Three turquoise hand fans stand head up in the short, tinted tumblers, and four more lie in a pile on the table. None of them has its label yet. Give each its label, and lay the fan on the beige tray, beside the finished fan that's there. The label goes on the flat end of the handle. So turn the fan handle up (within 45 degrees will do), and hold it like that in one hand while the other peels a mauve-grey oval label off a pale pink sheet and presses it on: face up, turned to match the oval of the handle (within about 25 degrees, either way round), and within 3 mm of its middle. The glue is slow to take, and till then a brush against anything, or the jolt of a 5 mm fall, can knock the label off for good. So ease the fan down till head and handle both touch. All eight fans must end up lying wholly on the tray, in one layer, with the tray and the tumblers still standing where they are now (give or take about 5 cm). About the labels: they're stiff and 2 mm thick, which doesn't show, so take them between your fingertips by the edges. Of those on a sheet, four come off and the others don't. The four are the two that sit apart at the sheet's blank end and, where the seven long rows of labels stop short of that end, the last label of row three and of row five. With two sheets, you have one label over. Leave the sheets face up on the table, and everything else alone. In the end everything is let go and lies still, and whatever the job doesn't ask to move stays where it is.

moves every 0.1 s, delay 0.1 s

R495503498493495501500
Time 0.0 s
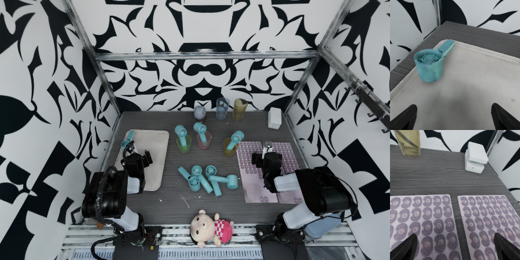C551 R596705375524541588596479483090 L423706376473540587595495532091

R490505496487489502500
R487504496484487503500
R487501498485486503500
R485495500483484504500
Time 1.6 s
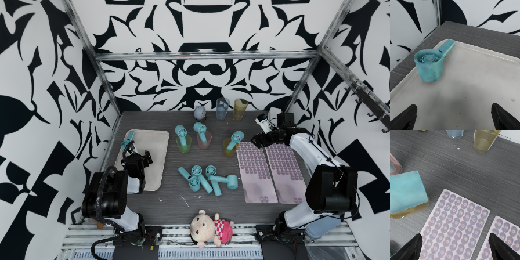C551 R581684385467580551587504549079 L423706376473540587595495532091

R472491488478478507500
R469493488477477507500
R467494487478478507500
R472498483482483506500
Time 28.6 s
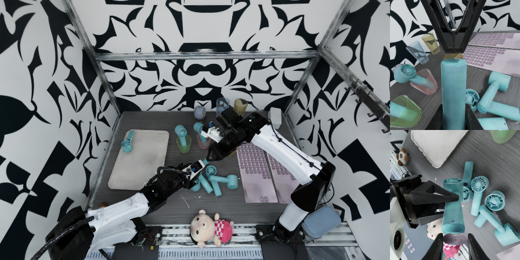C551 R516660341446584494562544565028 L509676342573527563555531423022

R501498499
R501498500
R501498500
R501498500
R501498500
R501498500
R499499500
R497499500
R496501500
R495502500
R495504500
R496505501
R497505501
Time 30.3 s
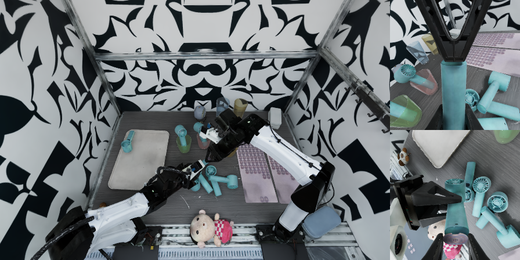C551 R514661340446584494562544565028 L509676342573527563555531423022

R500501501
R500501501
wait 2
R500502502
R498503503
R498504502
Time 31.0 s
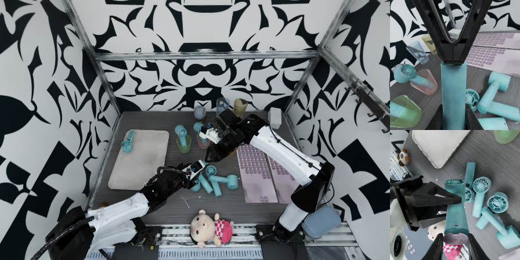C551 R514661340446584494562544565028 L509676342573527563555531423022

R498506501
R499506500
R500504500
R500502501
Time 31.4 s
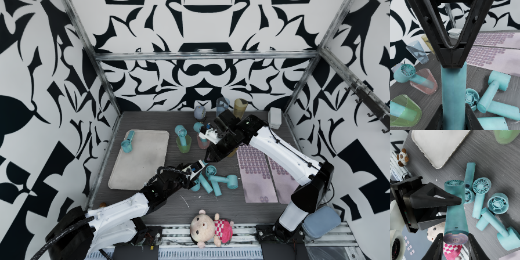C551 R513662340446584495562544565028 L509677342573527563555531423022

hold
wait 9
R500502500500500500514
R500502500500500500509
R500501500500500500505
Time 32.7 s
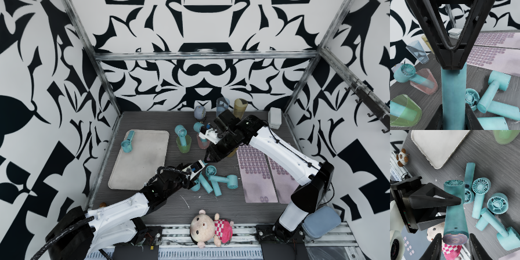C551 R513662340446584495562544565035 L509676342573527563555531423022

hold
L500502500
L500502500
L500503499
R499499499499500500505 L500502499
R499499499499500500504 L500503499
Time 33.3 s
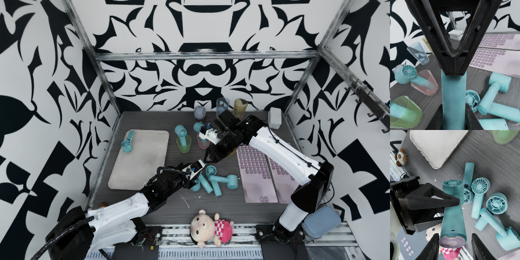C551 R514663341446584495562543565038 L509676342573526563556531423022

L499503500
L500502500
L500502500
L500502499
L500502500
L500502500
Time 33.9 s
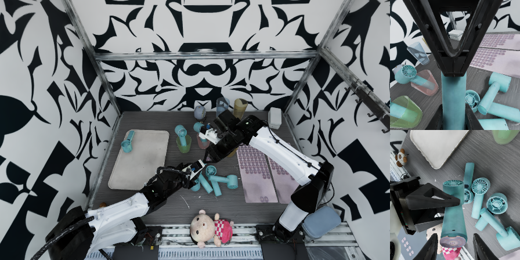C551 R513662341446584495562543565041 L509676342573526563556531423022

R505497498 L500502500
R509493497498499499500 L500502499
R512486500
R514479503500500501500
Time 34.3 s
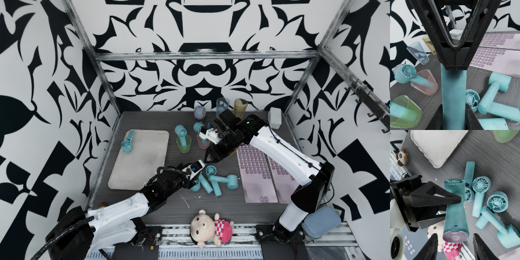C551 R514661340446584494562544565041 L509676342573526563556531423022

R505490517503504500500 L488509501494497503490
R496502529506509499500 L477517501488495505490
R491510530506509499500 L474518501486495505490
R486514537508511499500 L467516504485492505490
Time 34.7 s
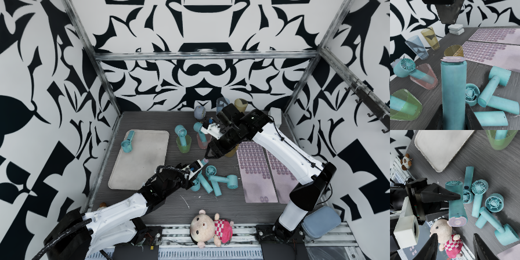C551 R514657343445584498564543564041 L505679342570532563556529423022

R483513542510513499500 L463515505483491505490
R487509535509511499500 L472512503486493504490
R484509536509511500538 L470511502486493503490
R482507538511512500538 L468513501484493504490
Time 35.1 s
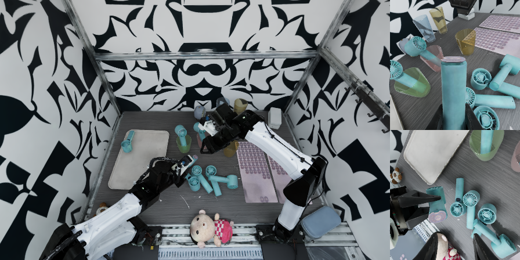C551 R511661351447585507571539559050 L495681345563543565563522425022

R479509544512513501520 L460513503483490504490
R477511547513514500500 L458511504483489504490
R477512548513515500500 L459512501482490504490
R477510548513516501500 L459514500481490504490
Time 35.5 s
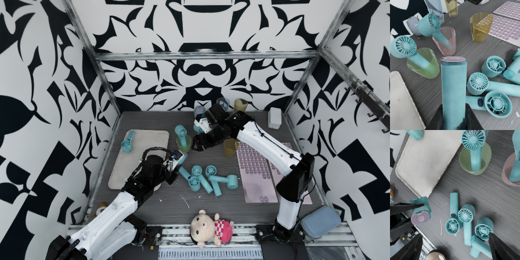C551 R505666361450584518577535554078 L482683349553554566571514431022

R478509548514516502500 L459514499481491504490
R478509549514517502500 L460516498481491505490
R478508550515517502500 L459517497481492505490
R478508550515517502500 L460517497481492505490
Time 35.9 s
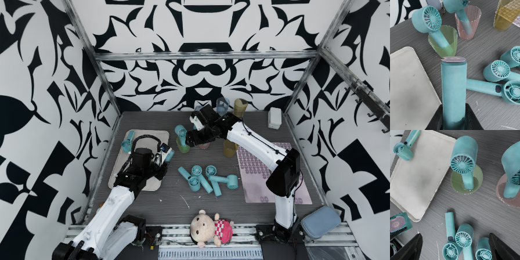C551 R498671372453583531583530546078 L467685352541566564581507441022

R479508548515517502500 L459516497481492504490
R480508548515517502500 L460515496481492504490
R479510545514515502500 L460514495481491504490
R479512543513514501500 L461514495481491503490
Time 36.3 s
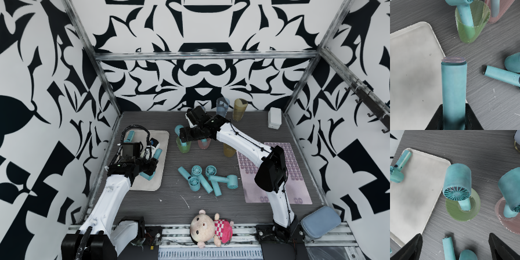C551 R491676383458579544589526538078 L453688355529577557588502452022

R487507532510510501500 L460514494481491503490
R494502522508508501500 L459515493480491503490
R501495514506506501500 L459515492480491503490
R501492512506505501500 L458515491480490503490
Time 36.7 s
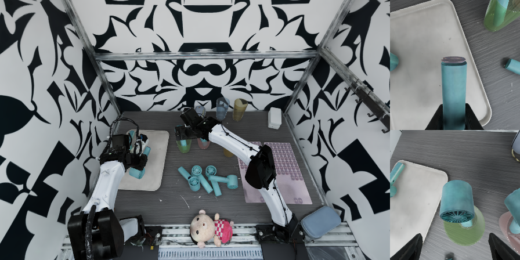C551 R486681390461577551591524533078 L439690357520585548593498464022

R500492511506504501500 L458516490479490503490
R500493510505503501500 L458515488479489503490
R500495508504502501500 L458515488479490503490
R500497506503502501500 L460515486479490502490
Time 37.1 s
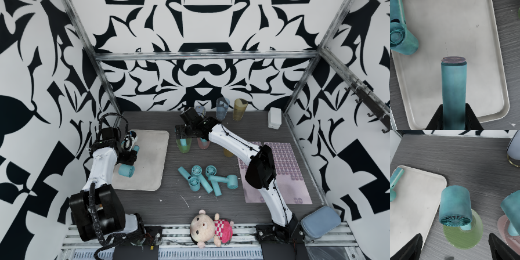C551 R486680391462575554592524532078 L424692360512592537597497476022

R500499504 L473513484483493501490
L478514484484494500490
L482513483485495500490
R501503499 L481513486485494500490
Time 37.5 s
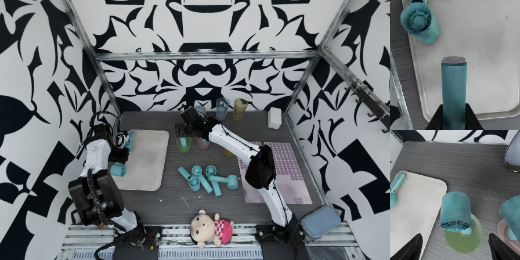C551 R486678393462573557592524531078 L414694360507596528599497485022

R501503499 L485512486487495500490
R501503499 L489513485488496499490
R501503499 L492512485489497499490
R501503499 L492512486490497498490
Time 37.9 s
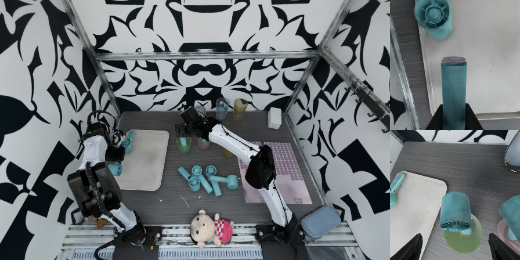C551 R486678393462573557592524531078 L408696361504597523599498489022

R501503499 L493512487490497498490
R501503498 L494512487491497498490
R501503499 L495512487491497498490
L495511487491497498490
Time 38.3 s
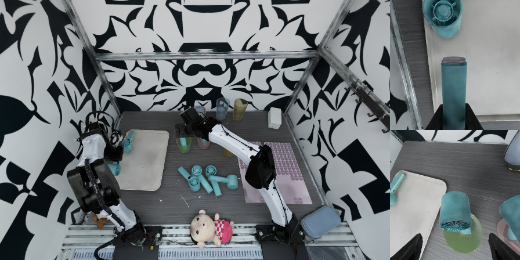C551 R486679393462573557592523531078 L405697362504598521600498492022

L496510488491498498490
L498508487492498498490
L501508485492499498490
L502508484492499498490
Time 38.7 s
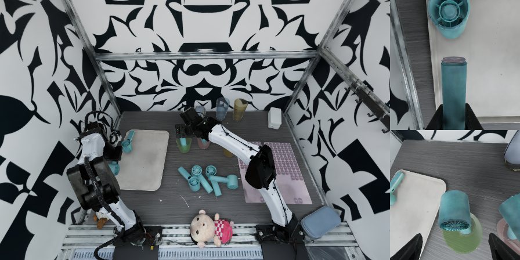C551 R486679392463573557592523531078 L403698362503598520600498493022

L502508484492499498490
L502508484492499498490
L502507486493499498490
L502506489494499498490
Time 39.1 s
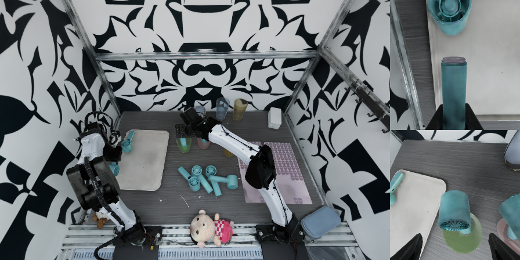C551 R486679392463573557592523531078 L403699361503598517600498493022

L502504493496500499490
L502502496
L501501499
hold
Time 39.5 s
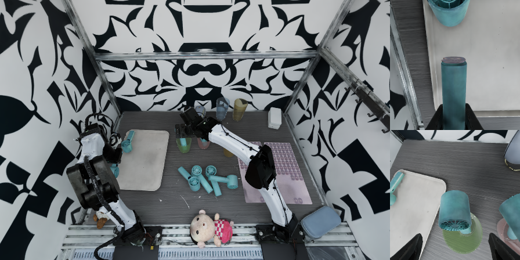C551 R486679392462573556592523531078 L403700359504599513600497494022

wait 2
R497507503498499499500 L500508503502500500490
R495515507497499498500 L498516506504499501490
R491520511497499498500 L499525504504499501490
R491526511497499497500 L499528504503499501490
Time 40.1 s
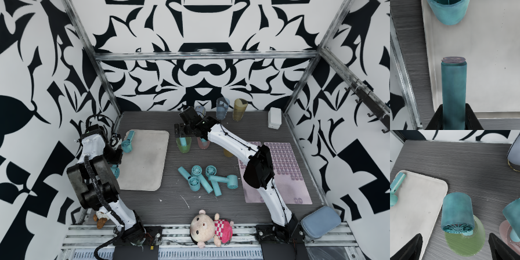C551 R484680394461573556592524531078 L404703358504599513600497494022

R492525511497499497500 L499527505503500501490
R494521512 L498526507503500501490
R495516512 L499523506
R497515511 L499521504
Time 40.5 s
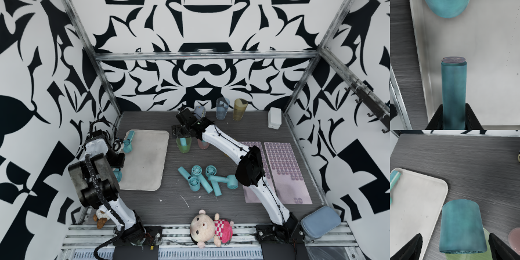C551 R480687397462575554592524531078 L404711358504599513600497494022

R499514510 L500516503502500500490
R500514509 L500514503
R502511506 L500512503
R504508504 L501511502
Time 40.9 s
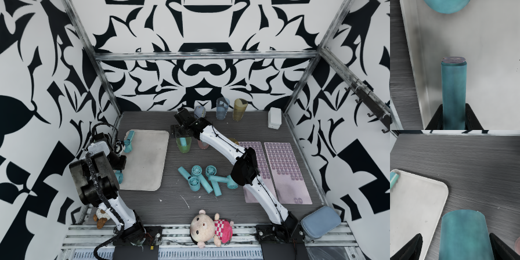C551 R478690400462575554592525531078 L404716358504599514600497494022

R505506503 L502510501500499499490
R504504503501500499500 L502510501
R504504503 L502510500
R504502503 L502510500
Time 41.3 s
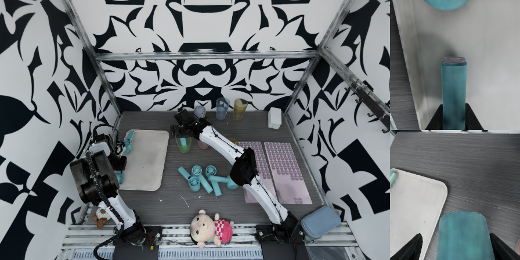C551 R479693400463576553592523531078 L404718358504599513600497494022

R502488504502500501462 L502509499500500499490
R500486503502500501462 L502508499
R499487501502500501480 L502508499
R499495501501500501488 L503508499
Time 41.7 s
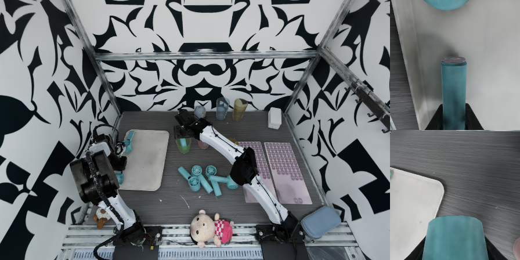C551 R479692400463576554592523531053 L403718358504599513600497494022

R501497498501500500488 L502508499
R502488498502500501488 L502508499
R502474499504500503490 L503506499500499499507
R501460500506500505490 L503504498
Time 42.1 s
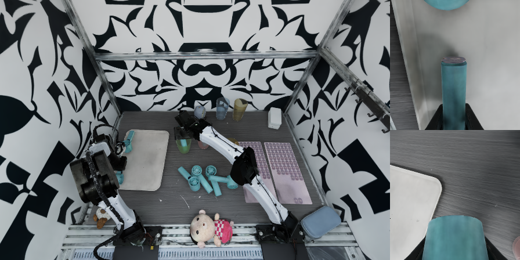C551 R480695400465578552593522531053 L403718358504599513600497494022

R501452500507500506490 L503502499500500499514
R500447501508501507490 L503500498500500499506
R501443500509501508490 L503500499500500499510
R503441499509501508490 L502499500500500499505
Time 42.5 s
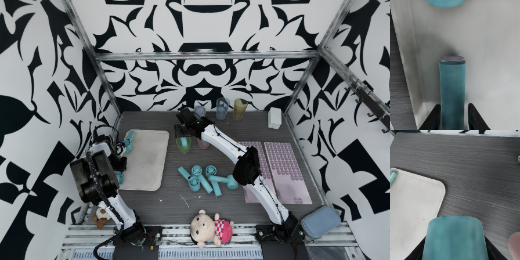C551 R481688399462575554592523532053 L404719358504599514600497494032

R503438498510501508490 L503489496499500499500
R503434499511501508490 L505481492498500498500
R502434500512502509490 L506468491498499498500
R502434500513503510490 L505455492499499498500
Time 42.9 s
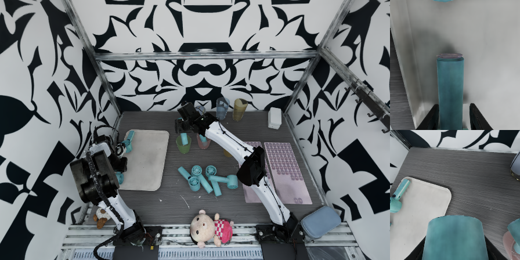C551 R482675398459571558591526533053 L404719357505599511600496494036

R502433498516507514490 L508445496500496498500
R503431497518510517490 L513444496500493496500
R504435494520514521490 L523450495498489493508
R500437492522517525490 L532455495496485490508
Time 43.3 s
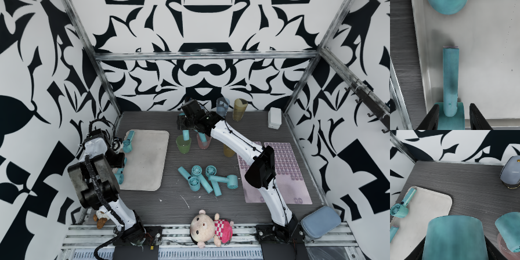C551 R486665397459563566591528531053 L405706357505599512600495498038

R501446487522519527490 L541459499496483488500
R503451486522520529490 L546462502497480487500
R507454484522521530490 L547464502496479487500
R510454483522522531490 L547464501496479487500
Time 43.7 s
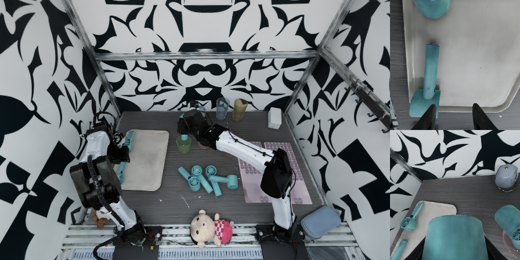C551 R488661390461547579590536523053 L415698358513599509598486512044

R512454481523521532490 L546463501496479487500
R514455479523521533490 L546464501496479487500
R517458477522521533490 L546464500495479487500
R519460476521521534490 L546464500495479486500
